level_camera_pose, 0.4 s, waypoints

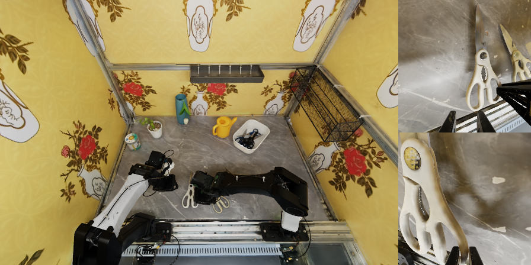R -10 845 254, -36 93 -4, 93 36 -2, 9. L -128 771 299, 42 90 10, 91 -41 -11, 20. Camera 888, -1 77 63, 100 1 0
R498711314464593496593536498009 L468693325542590510591459489020

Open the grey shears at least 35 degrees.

R497715315464593500593536499000 L465696315540591498592460500019
